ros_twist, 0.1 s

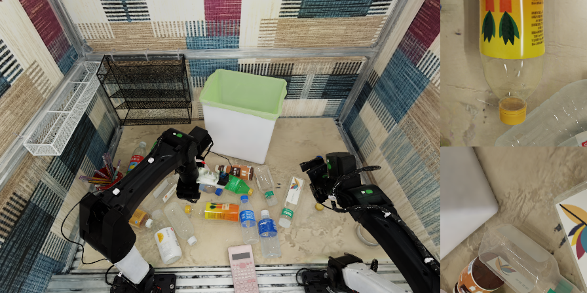R 288 -243 194, 69 14 -70, -60 -43 -68, 87. L 248 138 187, -2 -8 -100, -99 10 1, 73. Camera -119 49 868, 63 0 -78, -2 -100 -2

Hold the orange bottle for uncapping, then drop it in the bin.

right_twist: {linear: {x: 0.000, y: 0.000, z: 0.000}, angular: {x: 0.00, y: 0.00, z: 0.00}}
right_gripper: {position: 0.088}
left_twist: {linear: {x: 0.004, y: -0.016, z: -0.019}, angular: {x: -0.01, y: -0.03, z: 0.02}}
left_gripper: {position: 0.072}
